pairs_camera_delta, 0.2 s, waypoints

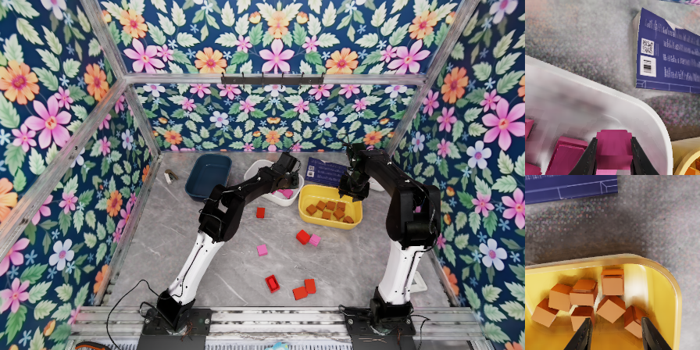R 332 86 960, 0 56 83, 94 28 -19, 45. L 125 30 1055, 40 8 91, 92 -4 -40, 31. Camera 875, 0 -65 -76

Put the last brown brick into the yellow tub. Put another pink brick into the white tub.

R: position x=-1 y=-8 z=-8 rotation rx=+1.0 ry=+0.0 rz=+0.0 grip=+1 | L: position x=+0 y=+2 z=+0 rotation rx=-0.5 ry=+0.3 rz=+0.0 grip=-31
